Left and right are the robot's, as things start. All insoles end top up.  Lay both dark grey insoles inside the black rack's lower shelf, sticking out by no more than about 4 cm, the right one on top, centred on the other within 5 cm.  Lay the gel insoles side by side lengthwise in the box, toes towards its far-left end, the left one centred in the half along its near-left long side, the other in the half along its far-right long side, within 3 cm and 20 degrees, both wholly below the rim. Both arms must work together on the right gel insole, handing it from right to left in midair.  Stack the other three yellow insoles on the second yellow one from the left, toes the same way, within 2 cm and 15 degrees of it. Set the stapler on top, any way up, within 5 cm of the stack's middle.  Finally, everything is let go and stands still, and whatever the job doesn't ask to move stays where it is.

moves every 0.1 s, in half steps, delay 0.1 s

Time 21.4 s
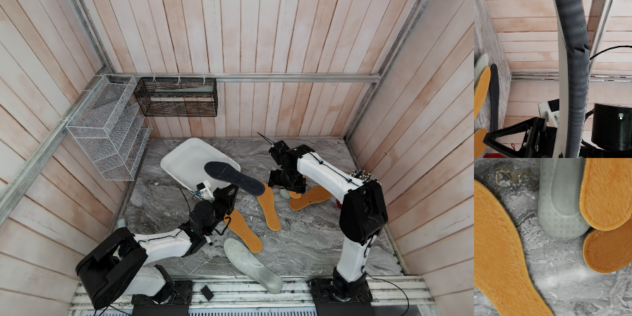C551 R548694367506599514596497474093 L499669358553504585500400504005

R540488509513532499500 L454496556485490509496
R534486510513526499500 L468494541487494506496
R534488510511526498500 L472496539487494506496
R535488508511528498500 L470500543484494506496
R541492507510532499500 L457494556484488506496
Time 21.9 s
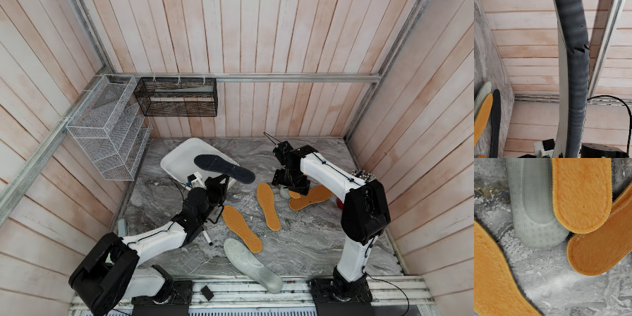C551 R553696367509599513591497459093 L489666369544509589502400509005

R536492507510526499500 L467494543488492504496
R534490506511526498500 L469494540488492504496
R533490507511528498500 L466498545485492505496
R539492506511530498500 L454490556485488505496
R536490507511526498500 L468496546485492505496
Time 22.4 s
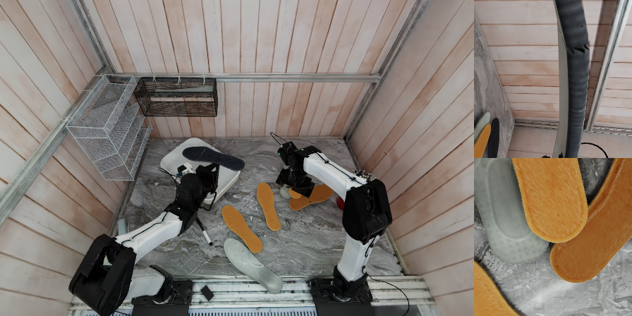C551 R559698368511599511583497445093 L478659379534511594501401511005

R536490507511526498500 L471506545482492505496
R533490507512528496500 L467514548480492506496
R539492506510530495500 L454506561481488507496
R534490506510526495500 L465508547485492505496
R537492505509526497495 L468506546485492505496
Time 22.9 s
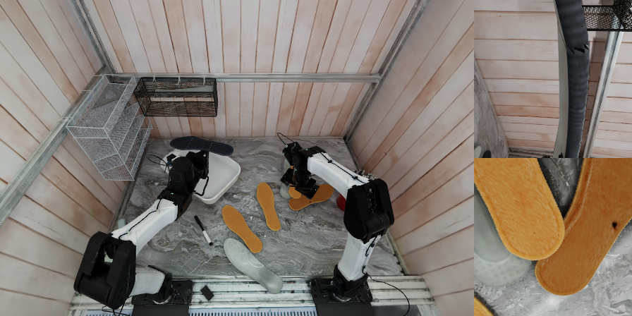C551 R563700368513599510575497434093 L469654388525514596501401514005

R538496503508528495495 L466508549482492505496
R543498504508532495500 L455500562482488505496
R536496504508526495500 L466504549485490505496
R534498503508526495500 L465508547483490504496
R537502502506526494500 L462512552482490505496
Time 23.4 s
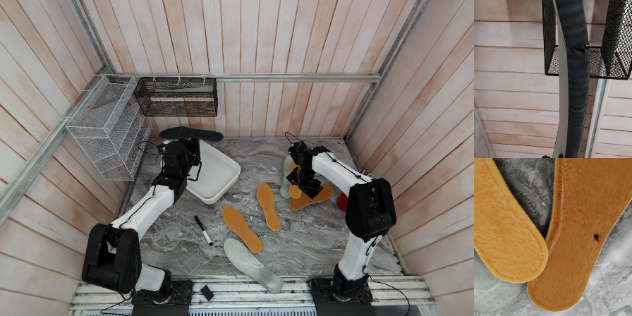C551 R568700369514599509564498423089 L460649398516516597500401517005

R539504502506528494500 L452506559482486505496
R537502502506524494500 L461508549483488504496
R532504502504522493500 L469512540483490504496
R528504501504520493500 L473518535483492504496
R528504501504520493500 L470518535483492504496
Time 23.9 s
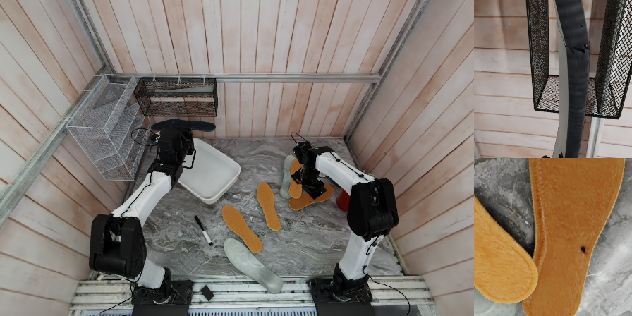C551 R573701369515599508554498416089 L452645406509520598500402520005

R528506501503518492500 L472520532485492505496
R526506500503516492500 L480520527486492503496
R523508498503512492500 L485522524488494504496
R521508497503510492500 L486522522488494504496
R521508497500510493500 L483522522488494504496
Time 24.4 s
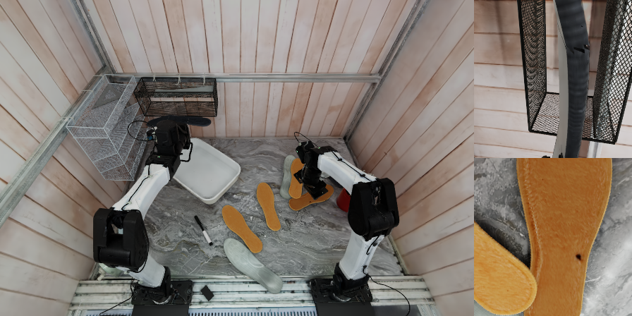C551 R575702370515599507547499412089 L448643411504522597499403522005

R522506500500510493500 L483520522489494502496
R522504500503510492500 L484520521489494502496
R519504500503508492500 L489522517489496502496
R516502501503506492500 L493524515489496502496
R514502500503506492500 L495526511489498502496
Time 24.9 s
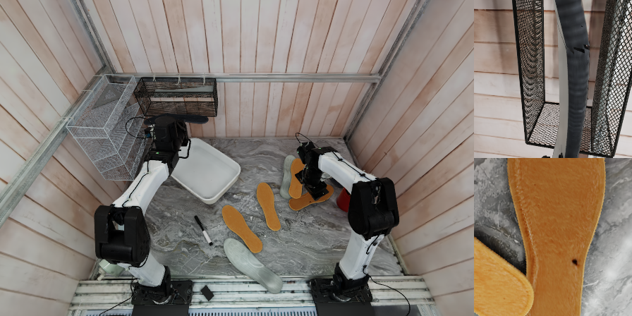C551 R576703370516599506544499410089 L445642413502523597499403523005

R516502498502504494500 L496526509491498503496
R516502498502504494500 L498526511491498503496
R513502499502504494500 L498524511492498502496
R510498499 L497522508492498502496
R504498500 L498516503
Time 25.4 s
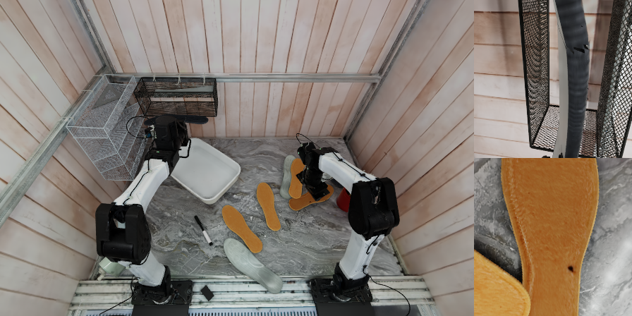C551 R578703370518598506542498409089 L445644414501526597499403526005

L499504502
hold
L499496502
R497496501
R497496501
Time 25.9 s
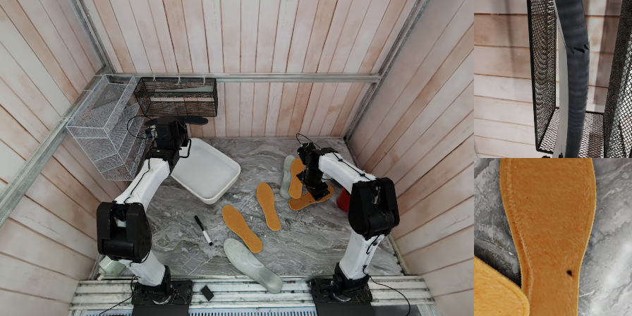C551 R578703370519598506541498409089 L445645414500528596500404528005

R497496501
R498496499
R499496502
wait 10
L500504526
L499506554
L498506580
L498500587
L500494562
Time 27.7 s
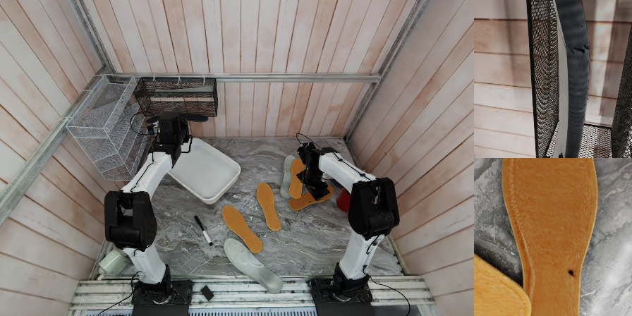C551 R578703370519598507541498409089 L444648424499529596500404529005

L500494559
L501498565
L501498558
L502510563
L501518565496504500496
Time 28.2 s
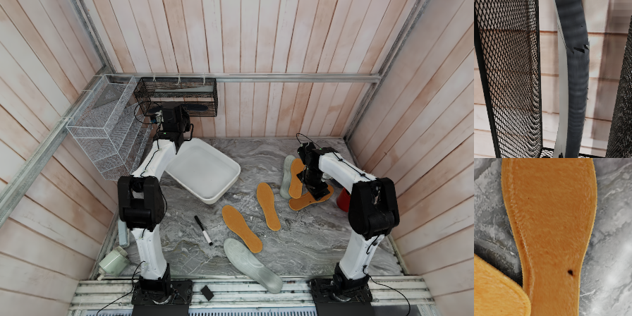C551 R578703370519598507541498409089 L443647438498526597499403526005

L505510551
L504520541496504500496
L504526534493504500496
L504522534
L504528527
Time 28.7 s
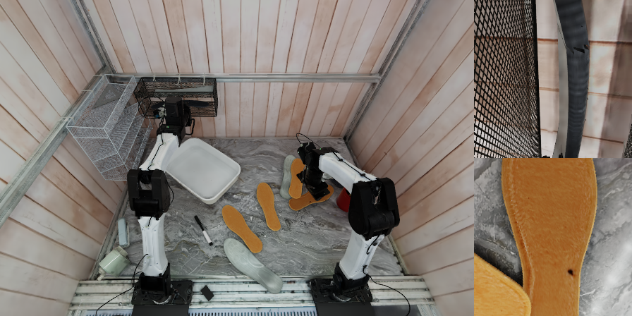C551 R578703370519598507541498409089 L442650449499526597500403526005

L504526512496504500496
L507516504
L507502500498504499520
L507500500498504499520
L507500500498504499515
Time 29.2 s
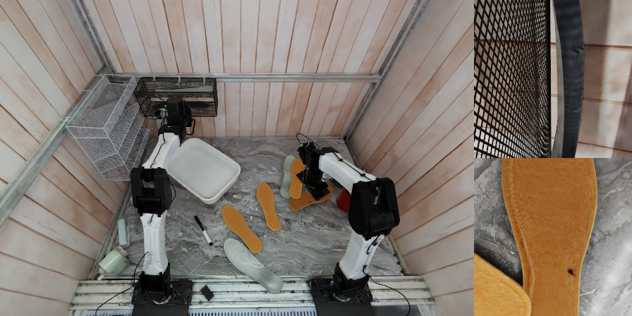C551 R578703370519598507541498409089 L442654451499527596500404527016

L507500500
L504498500
hold
L501504479
L500510460
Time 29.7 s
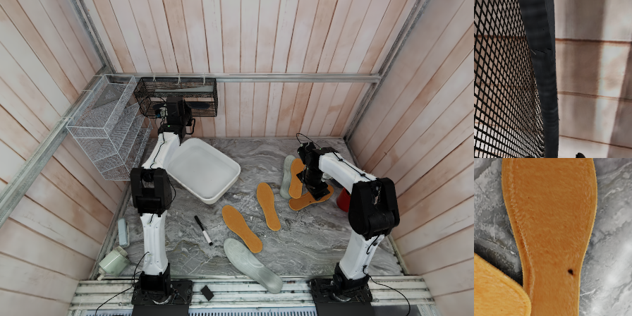C551 R578703370519598507541498409089 L443653451500527596500404527024

L500510431
L500490407
L502490413
L505490415501500503500
L509482416505502503500
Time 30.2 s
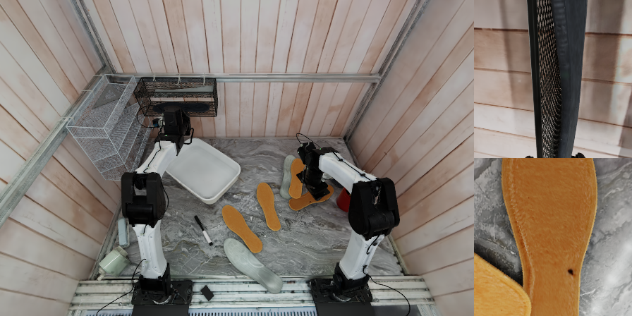C551 R578703370519598507541498409089 L442657438501531595500405531023

L511472405508504505500
L509456427512504503500
L523452431515514514506
L538464430512526522506
L536484440508524522500
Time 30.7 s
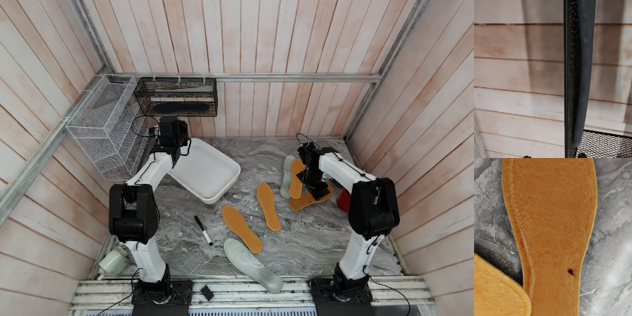C551 R578703370519598507541498409089 L442657424502532595505405531027

L541488443505528525505
L546486447505532529505
L553494437503538535507
L557494430502540537505
L557500427501542539507
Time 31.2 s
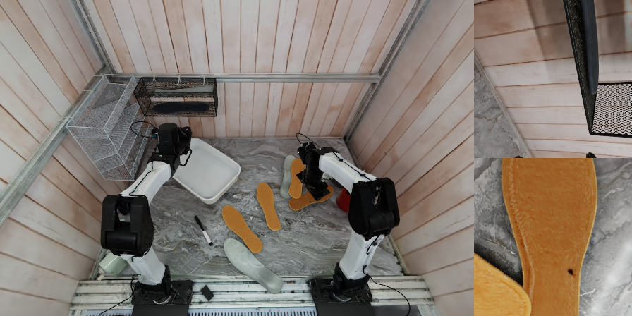C551 R578703370519598507541498409089 L449657414515533593526408529036

L557510427498542539505
L555516426497544541508
L556520424496544543506
L554520423494544542507
L554520420494542542505
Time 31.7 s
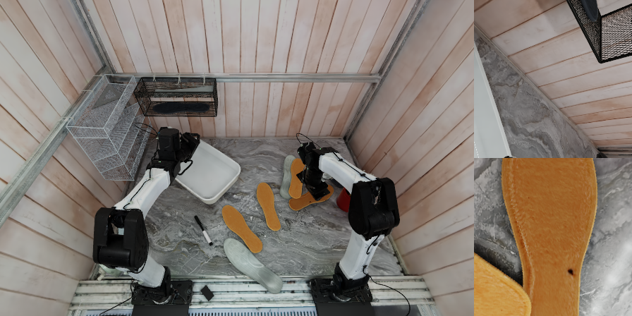C551 R578703370519598507541498409089 L460659402531540586556419518048

L553522422496542540507
L552528419494542542505
L549530420494542542507
L548530419494542542505
L545530419493542541507
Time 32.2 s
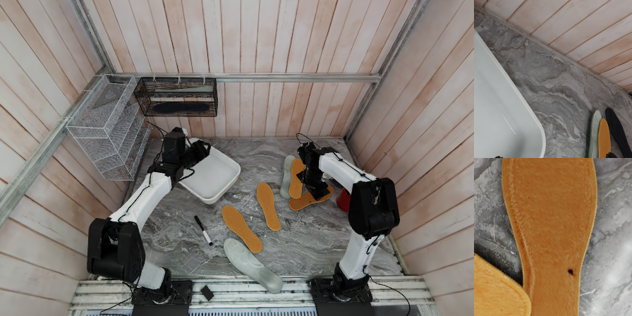C551 R578703370519598507541498409089 L469661391541550576576435502059

L543530418493542541505
L542528420493540541507
L542520420494540542505
L541512422497540541507
L536504426500540540505
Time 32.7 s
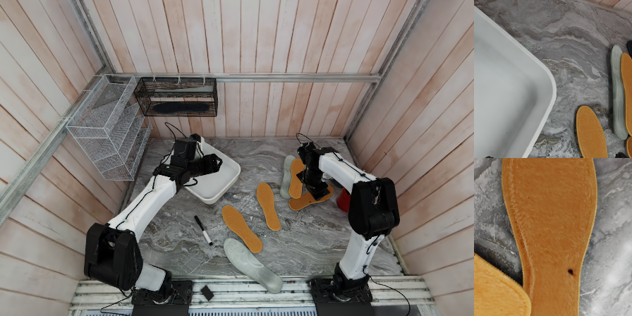C551 R578703370519598507541498409089 L478667379546563562587452484068

L531504430502538542508
L528506430501536543506
L528508430501536543507
L527510429499536542505
L524514430498536544507
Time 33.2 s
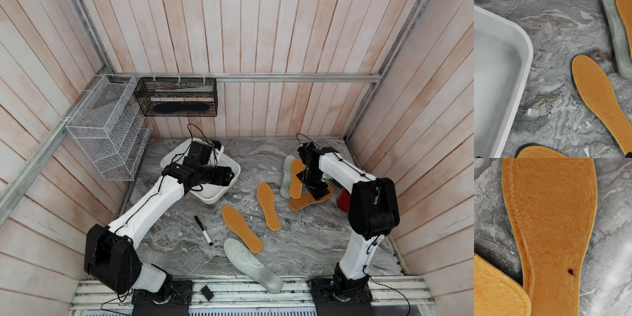C551 R578703370519598507541498409089 L488669367546574550588473460080

L523520431498534544505
L522526433497534546507
L519530434494534546505
L515532436495536544505
L511532436497538541500
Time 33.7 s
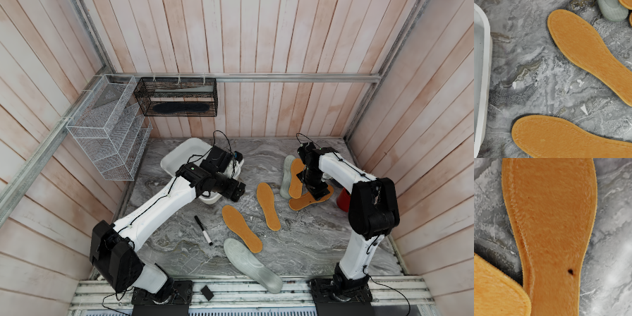C551 R578703370519598507541498409089 L497671355539584538578492439090

L504534436498540539500
L504534436499542535500
L501534439500544533500
L501536439499546531500
L500540438499546531500
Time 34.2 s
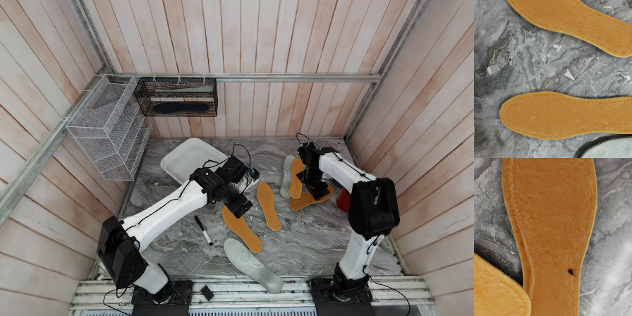C551 R578703370519598507541498409089 L502676344532591528558505419091

L497546434497548531500
L496552433495548533500
L492554431495548533500
L492554431495548533500
L490552431495548533500
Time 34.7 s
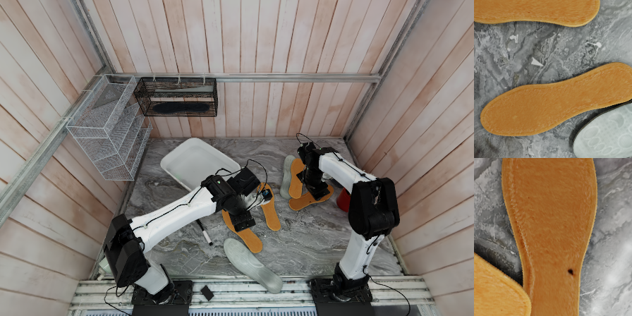C551 R578703370519598507541498409089 L506682332526595518526511404091

L491552432495548533500
L489552433497548534500
L489552433497548534500
L486550434497548534500
L480538454497534527500
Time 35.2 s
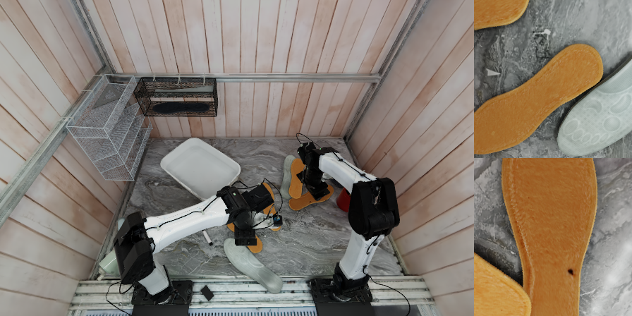C551 R578703370519598507541498409089 L510688322519597512496513401091

L478536457498530525500
L478532460498528525500
L478534457498528525500
L476530463498522522500
L476524470499518521500
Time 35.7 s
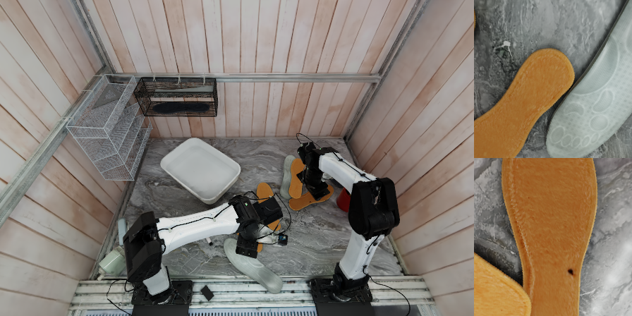C551 R578703370519598507541498409089 L512693315512599508475511404091

L474520474500516519500
L474522474499516521500
L475520472500516519500
L476520475498514518500
L476518475498514518500
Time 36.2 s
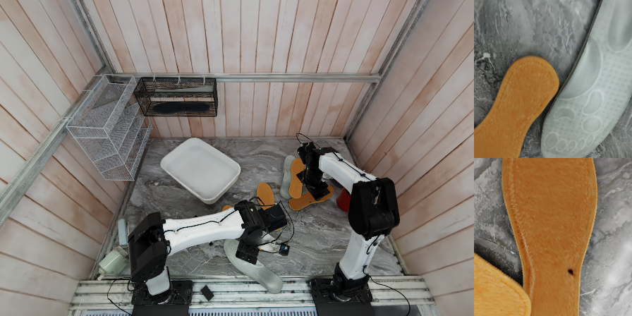C551 R578703370519598507541498409089 L513695311509599507464510407091

L476516478498512518500
L474514481499508516500
L474508488500504514500
L475504491500500512500
L475504491500500512500
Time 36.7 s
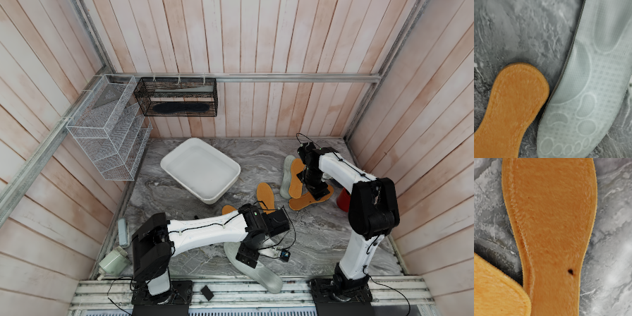C551 R578703370519598507541498409089 L513697309506600506458508409091

L475504491500500512500
L478504493501500510500
L483504494500500507500
L488504497
L492504497
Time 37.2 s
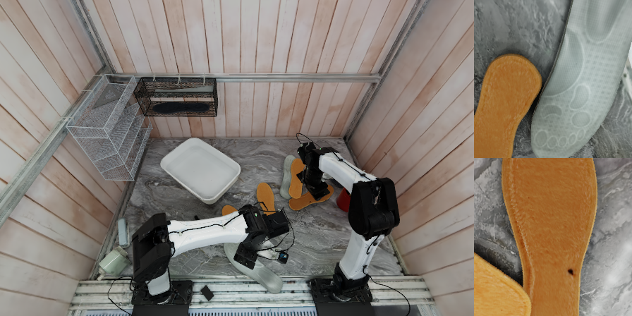C551 R578703370519598507541498409089 L511697309502600507457507410091

L494504498
L497502498
hold
hold
L504506486500510504500
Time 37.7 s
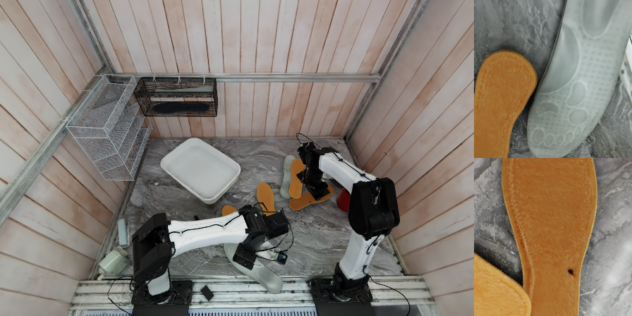C551 R578703370519598507541498409089 L510697308501600507457506410091

L509514475499520509500
L511518469498526511500
L509516479499522509500
L509510487500518507500
L509506489500518507500
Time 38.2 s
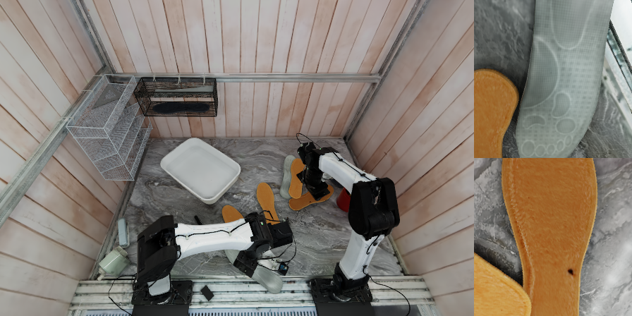C551 R578703370519598507541498409089 L511700303496600506448503415091

L510508488500518507500
L513508487498518506500
L514504490500518504500
L514502490500518504500
L513502492500516504500
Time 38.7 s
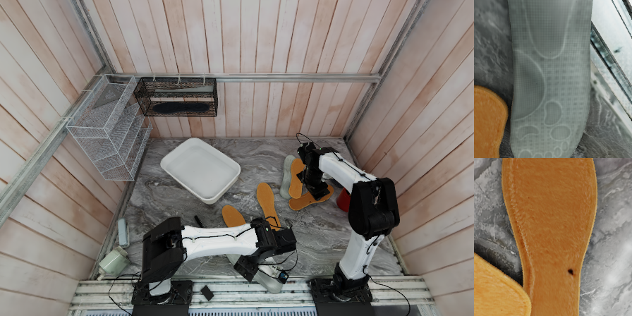C551 R578703370519598507541498409089 L511702300492600506440500420091

L510500495499510502500
L510498499500506500500
L509496501
L508496503
L508496503
L508496503
L508496503
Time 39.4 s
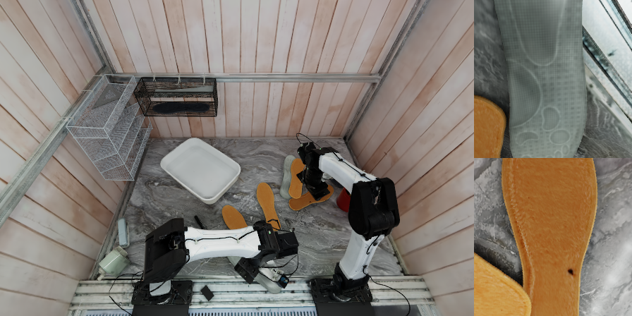C551 R578703370519598507541498409089 L512703299492599506437499422091

L506498502
hold
hold
hold
hold
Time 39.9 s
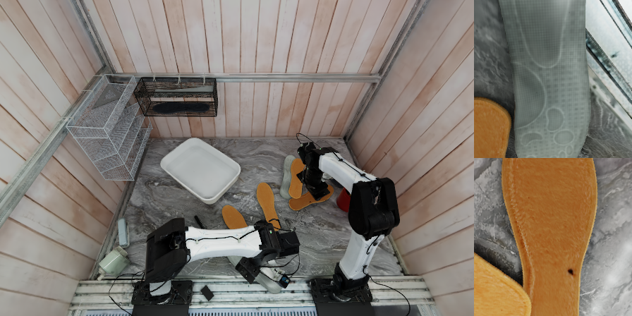C551 R578703370519598507541498409089 L513702299492599506436500423091

hold
L510526492
L521554483499502502500
L523554484
L519570486
L515576491
L512576493500496496500
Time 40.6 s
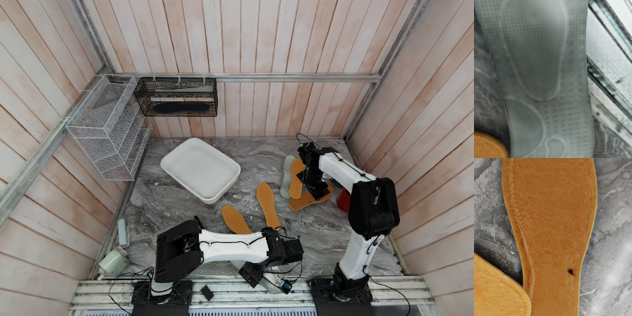C551 R578703370519598507541498409089 L515710297489599506434498425091

L510570495500496496500
L509550497502496494500
L508536498500496493500
L504530498502496494500
L499530497500496496500
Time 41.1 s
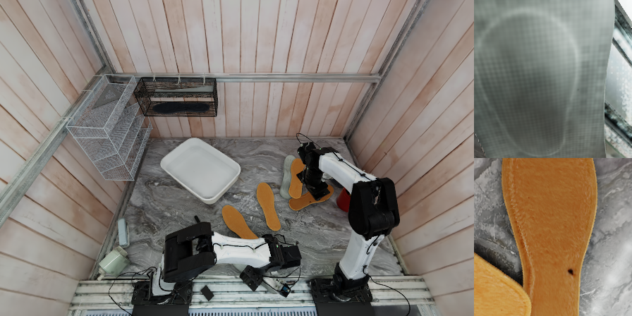C551 R578703370519598507541498409089 L516720297490599506434498425091

L495530497
L495530497
L495524497
L495522497
L495522497498496499460
